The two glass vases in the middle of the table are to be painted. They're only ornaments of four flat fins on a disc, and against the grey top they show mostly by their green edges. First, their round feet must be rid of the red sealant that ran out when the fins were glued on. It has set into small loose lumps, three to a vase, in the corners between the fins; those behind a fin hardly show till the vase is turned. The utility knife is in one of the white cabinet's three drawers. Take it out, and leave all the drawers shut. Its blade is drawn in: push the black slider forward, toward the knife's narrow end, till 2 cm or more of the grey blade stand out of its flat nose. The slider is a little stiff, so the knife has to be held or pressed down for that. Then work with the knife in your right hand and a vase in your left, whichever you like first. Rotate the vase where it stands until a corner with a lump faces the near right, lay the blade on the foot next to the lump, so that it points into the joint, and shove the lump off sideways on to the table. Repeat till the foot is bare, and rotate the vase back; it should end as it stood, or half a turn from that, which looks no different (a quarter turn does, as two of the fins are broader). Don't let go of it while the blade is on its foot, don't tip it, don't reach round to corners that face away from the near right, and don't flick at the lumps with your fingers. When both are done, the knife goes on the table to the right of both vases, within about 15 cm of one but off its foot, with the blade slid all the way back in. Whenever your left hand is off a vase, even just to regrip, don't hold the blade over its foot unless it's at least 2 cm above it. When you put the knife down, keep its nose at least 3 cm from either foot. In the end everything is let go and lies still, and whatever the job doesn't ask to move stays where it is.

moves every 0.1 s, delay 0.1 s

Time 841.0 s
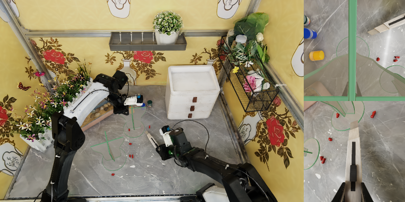C550 R514707346444572542582538543025 L474685384529596502511499401005

R503468497488491512490 L500483499502497498496
R501479493486488514490 L500484499502494498496
R499498487484486515490 L501485498503486497496
R498510485483485516490 L501485496503479497496
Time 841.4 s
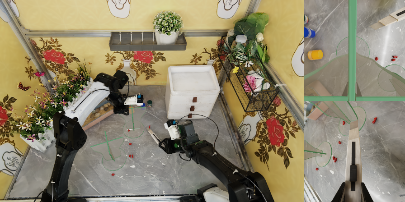C550 R517699347436569533576551540025 L474685383528596501513497401005

R495506488489487512490 L501486496504473498496
R493495492496490509490 L500485498504470498496
R491486497502492507490 L498485499503469499496
R492484500504494506490 L496485500503467499496
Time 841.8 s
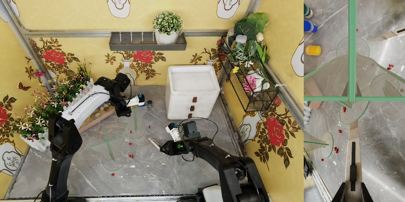C550 R518704343429568518569563536025 L476685381528596507533497406005

R494486501503495505490 L494486501503466499496
R495487501503496504490 L492486500503466500496
R496489501502497503490 L492486501504466500496
R498494500 L491487501504465500496
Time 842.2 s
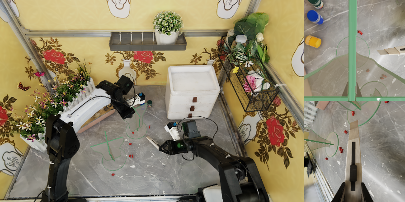C550 R517702343426565517565565540025 L478685379525596514556497417005

R500497499 L491487500503465500496
L490487500503465500496
L490487500503465500496
L489488500503465501496
